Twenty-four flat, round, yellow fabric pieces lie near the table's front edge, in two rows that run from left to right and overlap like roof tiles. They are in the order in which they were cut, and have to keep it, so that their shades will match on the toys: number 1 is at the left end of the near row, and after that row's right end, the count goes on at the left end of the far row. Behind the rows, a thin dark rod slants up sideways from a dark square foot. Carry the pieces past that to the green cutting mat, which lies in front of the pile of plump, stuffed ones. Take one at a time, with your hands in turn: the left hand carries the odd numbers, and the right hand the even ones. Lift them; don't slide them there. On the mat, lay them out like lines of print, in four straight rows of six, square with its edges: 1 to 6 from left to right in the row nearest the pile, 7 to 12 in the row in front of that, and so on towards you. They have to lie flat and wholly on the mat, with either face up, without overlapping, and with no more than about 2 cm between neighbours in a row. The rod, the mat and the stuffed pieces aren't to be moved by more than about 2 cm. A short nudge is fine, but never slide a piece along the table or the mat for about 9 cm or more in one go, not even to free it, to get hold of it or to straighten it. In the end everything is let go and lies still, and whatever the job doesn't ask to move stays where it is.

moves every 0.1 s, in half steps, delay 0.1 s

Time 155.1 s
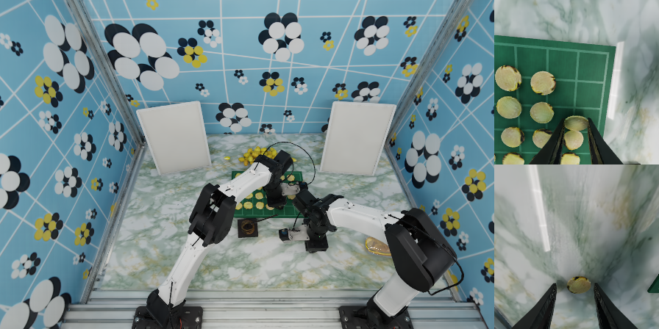C551 R556719334500600499499501600051 L533715372530596498506496400031

R502508501 L515494507505506491500
R503506500 L515492507505506491500
R504506498 L513492506504506493500
R503506497 L512492505501504493500
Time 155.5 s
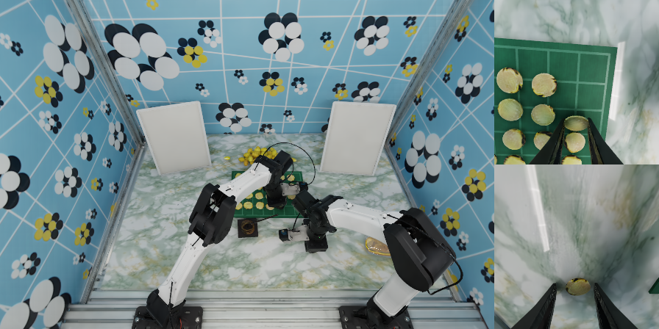C551 R556719334501600500500500600051 L534716372531595499504498400031

R503506497 L509492502501502496500
R503506497 L506492502
R503506497 L505494504
R503506497 L502494504
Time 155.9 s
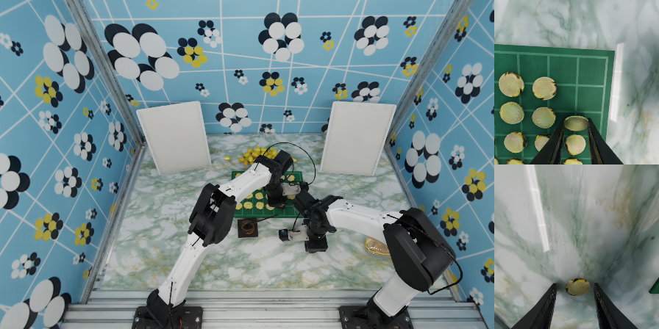C551 R556719334501600500500500600051 L535715372533595499503498400031

R503504497 L502494504
R503506497 L502496504
R503506497
R503504497
R503504497 L497504497
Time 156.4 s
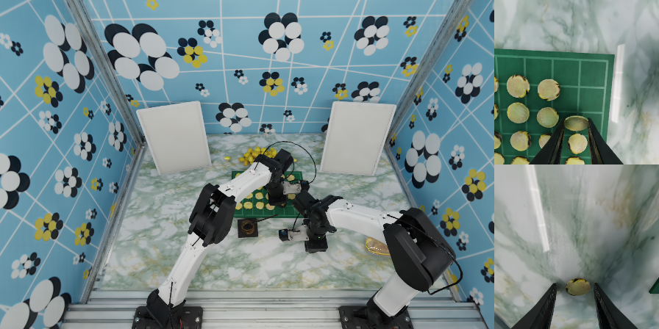C551 R556719334501600500500500600051 L535714373533594500503499400031

R503506497 L497504497
R503506497 L497504497
R503506497 L497504497
R503504497 L497504497
R503504497 L497502497
R503504497 L497502497
R503504497 L497502497
R503504497 L497502497
R503506497 L497502497
R503504497 L497502497
R502502501500500500472 L497502497500500500514
R500500506499500502472 L498502499500500500511
R500496506499500502485 L500496500498500499507
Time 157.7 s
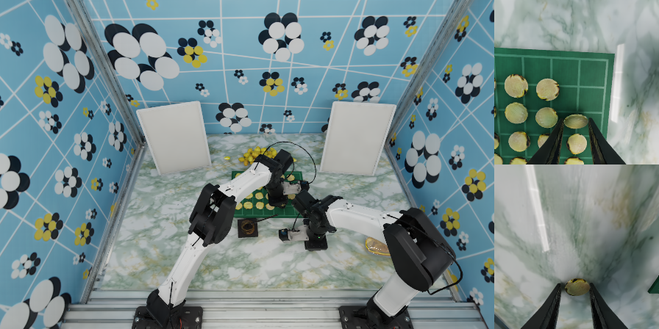C551 R556719335501600501500499600031 L534715372532595499503498400042

R498492506497500503493 L503482505
R491470511498498509492 L505466507501500493500
R487448518498498514492 L509450511502500491500
R487426515498490521490 L490442512502498488500
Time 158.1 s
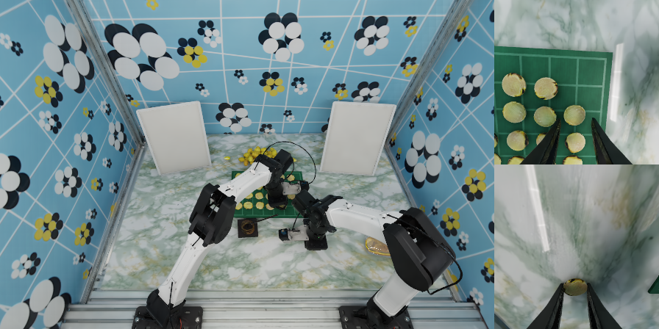C551 R555717336499600499500501600031 L535713372533594498503497400042

R489410507500480528490 L470434514502496488500
R491398508500476531490 L435434515502490488510
R491388516499476533490 L412418517505488488510
R483400551500490528490 L399408520510484485505
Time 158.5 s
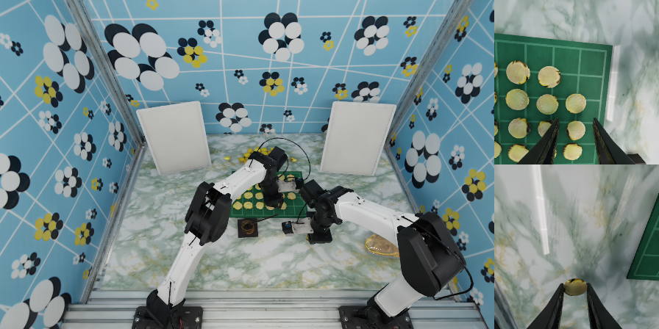C551 R555707338489599499494501600031 L526711372533594496509492401051

R479414574499502523490 L398408524514484483500
R471450599498520512490 L394420520514484486500
R467484613493532502490 L392430519514482486500
R463518615494542492490 L392438513515482489500
